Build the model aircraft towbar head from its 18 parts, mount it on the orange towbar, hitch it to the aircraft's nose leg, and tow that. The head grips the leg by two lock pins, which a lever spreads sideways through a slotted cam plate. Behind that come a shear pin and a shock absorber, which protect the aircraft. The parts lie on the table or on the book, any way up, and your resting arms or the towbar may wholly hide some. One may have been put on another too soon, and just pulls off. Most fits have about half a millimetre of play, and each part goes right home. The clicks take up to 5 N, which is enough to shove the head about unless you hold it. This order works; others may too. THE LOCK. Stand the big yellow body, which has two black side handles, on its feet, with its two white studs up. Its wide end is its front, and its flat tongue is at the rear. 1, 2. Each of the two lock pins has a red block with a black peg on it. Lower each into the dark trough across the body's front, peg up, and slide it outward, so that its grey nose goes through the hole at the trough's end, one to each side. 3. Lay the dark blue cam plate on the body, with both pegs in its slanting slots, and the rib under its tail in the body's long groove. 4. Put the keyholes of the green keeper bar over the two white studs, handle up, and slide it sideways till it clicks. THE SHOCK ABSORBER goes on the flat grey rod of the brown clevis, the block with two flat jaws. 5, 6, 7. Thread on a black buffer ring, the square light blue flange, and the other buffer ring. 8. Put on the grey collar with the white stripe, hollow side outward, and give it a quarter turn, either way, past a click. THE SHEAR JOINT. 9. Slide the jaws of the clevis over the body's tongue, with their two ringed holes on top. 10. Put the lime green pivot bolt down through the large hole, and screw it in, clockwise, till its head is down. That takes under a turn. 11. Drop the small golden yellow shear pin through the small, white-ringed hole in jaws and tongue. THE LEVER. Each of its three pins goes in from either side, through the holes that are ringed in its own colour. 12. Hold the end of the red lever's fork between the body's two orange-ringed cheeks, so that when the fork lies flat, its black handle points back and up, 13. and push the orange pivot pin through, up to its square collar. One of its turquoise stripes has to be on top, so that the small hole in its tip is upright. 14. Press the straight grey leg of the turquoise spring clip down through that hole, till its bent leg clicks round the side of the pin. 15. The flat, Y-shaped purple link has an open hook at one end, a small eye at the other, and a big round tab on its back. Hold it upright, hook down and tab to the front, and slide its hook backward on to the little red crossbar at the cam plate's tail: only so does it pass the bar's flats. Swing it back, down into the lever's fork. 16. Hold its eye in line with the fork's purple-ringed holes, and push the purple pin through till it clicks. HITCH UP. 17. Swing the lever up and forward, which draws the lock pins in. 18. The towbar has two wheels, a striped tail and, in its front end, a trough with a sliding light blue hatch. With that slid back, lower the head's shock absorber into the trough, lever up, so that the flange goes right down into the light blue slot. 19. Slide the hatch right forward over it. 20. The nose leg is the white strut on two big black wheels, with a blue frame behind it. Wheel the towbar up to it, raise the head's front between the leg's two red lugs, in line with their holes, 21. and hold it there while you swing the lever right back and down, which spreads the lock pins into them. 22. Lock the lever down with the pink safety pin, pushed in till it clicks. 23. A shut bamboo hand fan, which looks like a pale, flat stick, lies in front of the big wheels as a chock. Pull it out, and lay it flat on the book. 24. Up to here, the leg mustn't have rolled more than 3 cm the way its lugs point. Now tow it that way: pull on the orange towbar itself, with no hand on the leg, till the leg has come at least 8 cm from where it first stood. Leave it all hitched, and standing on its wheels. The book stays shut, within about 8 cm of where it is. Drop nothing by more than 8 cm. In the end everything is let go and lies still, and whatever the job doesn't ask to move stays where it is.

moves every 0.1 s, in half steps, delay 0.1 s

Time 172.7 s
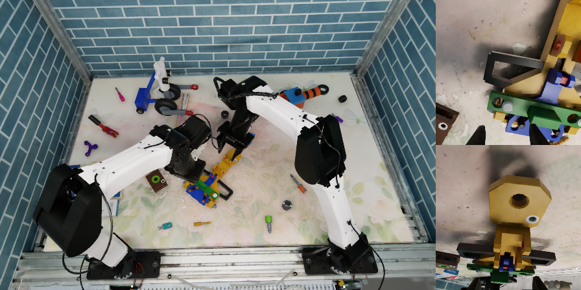C559 R503686355471591472586513451045 L473685336506599514594499465040

R506500590553466499500 L450492511502456502500
R502500597555466498500 L446494509500454502500
R502508597553466495500 L445492506502454502500
R504514598552466491500 L441494504502452502500
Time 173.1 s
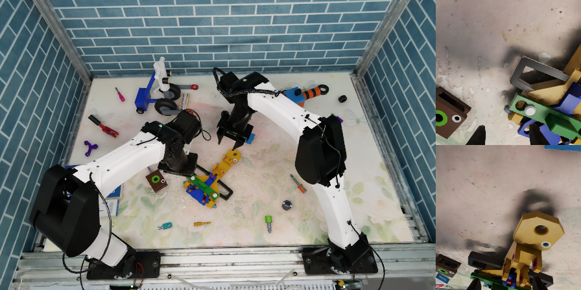C559 R502684364472595487592522467045 L468685340504599515599498484040

R504518600552466489500 L441498500499452504500
R504516602552466487500 L440500498499452504500
R506510604553468485500 L442502496499452504500
R505504608555468485500 L440502494499452504500
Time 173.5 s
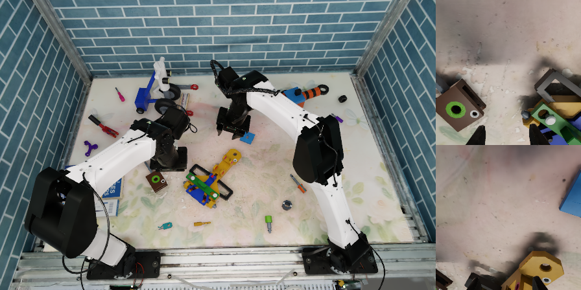C559 R502685374476597503596524487045 L460685342501599516600498507040

R505498610555470483500 L440500494499452504500
R505496610555470481500 L441500492499452504500
R505494612555472480500 L441504490499452504500
R507494610554474477500 L441506488499452506500
